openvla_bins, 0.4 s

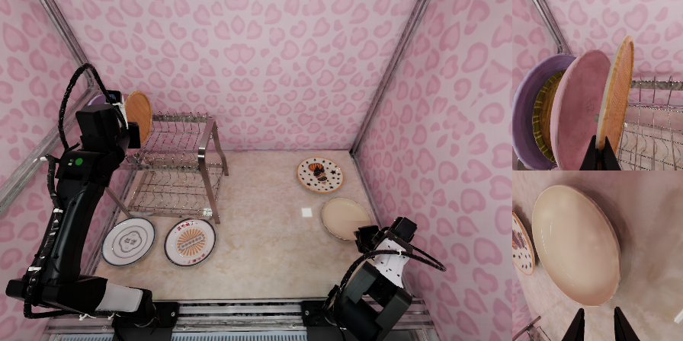R 373 244 844, -8 8 99, 14 99 -7, 25. L -387 -128 668, -32 -48 82, 94 -3 35, 5. Camera 890, -1 -64 -77

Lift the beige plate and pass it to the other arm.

133 133 132 124 134 131 71 126 129 130 127 121 129 0
